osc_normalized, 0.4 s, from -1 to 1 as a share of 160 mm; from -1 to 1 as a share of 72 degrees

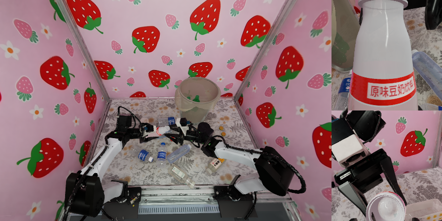R 253 48 264, 27 96 -2, 96 -27 -7, 51. L 272 121 217, 26 -88 -40, -93 -12 -34, 52. Camera -118 62 883, 64 0 -77, -1 -100 -1

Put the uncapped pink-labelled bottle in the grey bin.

[0.002, 0.000, 0.003, 0.002, 0.001, 0.001, -0.08, 0.000, 0.000, 0.000, 0.000, 0.000, 0.000, 0.03]
